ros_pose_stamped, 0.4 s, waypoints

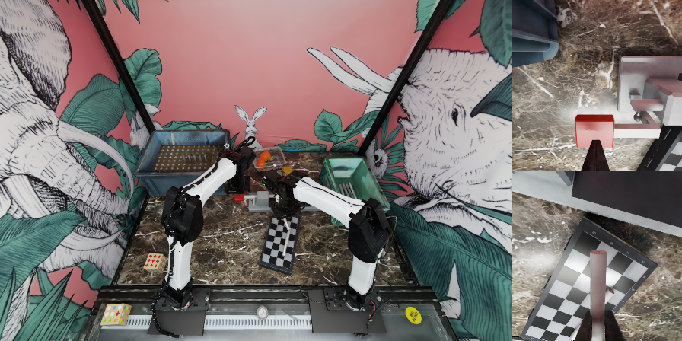R 274 -71 119, 7 -4 -100, 25 -97 5, 11. L 377 114 131, 14 1 -99, 2 -100 -1, 0. Camera -120 43 879, 64 0 -77, 0 -100 0
right_pose: {position: {x: 0.2741, y: -0.0710, z: 0.1188}, orientation: {x: 0.991, y: 0.127, z: 0.035, w: 0.023}}
right_gripper: {position: 0.0107}
left_pose: {position: {x: 0.3765, y: 0.1136, z: 0.1308}, orientation: {x: -0.998, y: -0.010, z: -0.068, w: 0.004}}
left_gripper: {position: 0.0000}

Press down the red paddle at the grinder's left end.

right_pose: {position: {x: 0.3265, y: -0.0878, z: 0.1395}, orientation: {x: 0.905, y: 0.426, z: 0.019, w: -0.013}}
right_gripper: {position: 0.0000}
left_pose: {position: {x: 0.3752, y: 0.1179, z: 0.1123}, orientation: {x: -0.998, y: -0.009, z: -0.064, w: 0.005}}
